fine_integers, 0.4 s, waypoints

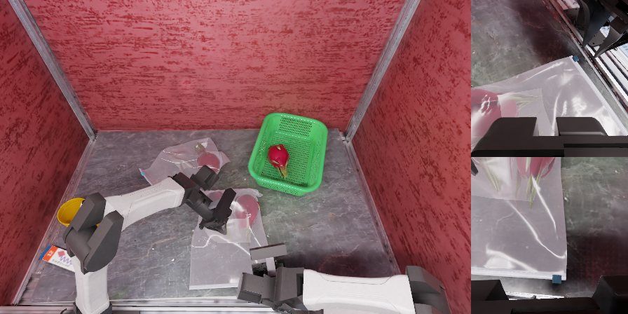R 78 -169 48, 51 3 -86, 16 -99 6, 38. L 247 -30 63, -32 -68 -66, -93 37 6, 0. Camera -119 -61 886, 64 -1 -77, 0 -100 1
7810,-16894,4767,30007,2610,8350,3761,24719,-3034,6336,13446,-19348,5297,0

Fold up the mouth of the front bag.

8480,-15193,5721,28146,6609,8914,4218,26930,-3773,13165,13969,-19154,6223,0
